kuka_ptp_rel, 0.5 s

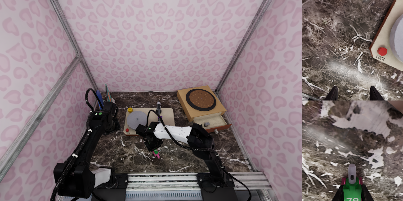R joints 62 124 94 -64 -1 32, 183 48 41, -5 -4 -100, 50 -87 1, 22. L joints -5 72 64 -67 -8 -29, 254 304 175, 25 11 -96, 42 -91 1, 42. Camera -115 61 888, 65 0 -76, -1 -100 -1

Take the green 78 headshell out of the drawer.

R: PTP_REL {A1 0.00, A2 -0.03, A3 -0.03, A4 0.03, A5 -0.21, A6 -0.01}
R: GRIP(21.3)
L: GRIP(42.8)
